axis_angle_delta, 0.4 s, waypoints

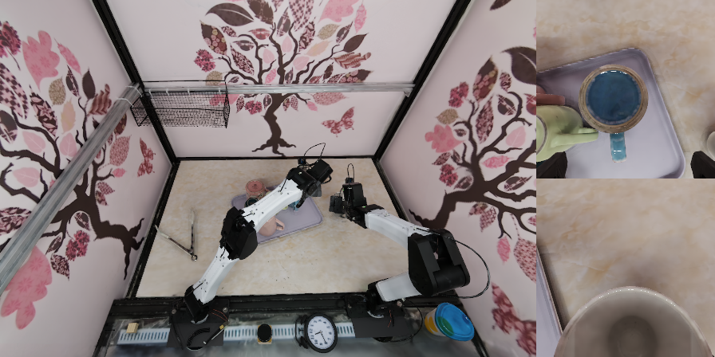R 378 -265 88, 68 -9 -73, -15 -99 -2, 80. L 400 -77 172, 60 -5 -80, -1 -100 5, 93. Camera -138 75 877, 64 -2 -76, -3 -100 0

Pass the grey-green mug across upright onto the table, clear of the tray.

right position: -0.3 -0.7 -0.5; rotation: -0.69 -0.15 -0.71 2.1; gripper: 6.1
left position: 0.2 1.0 -1.7; rotation: 0.89 -0.02 0.45 4.1; gripper: 9.3
